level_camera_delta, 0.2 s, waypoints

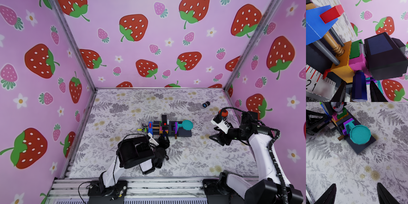R 335 701 357, -52 74 41, 63 1 78, 63. L 68 809 402, 25 10 96, 39 -92 0, 37. Camera 883, 0 77 64, 100 0 0

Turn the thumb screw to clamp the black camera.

L500500500500500500463
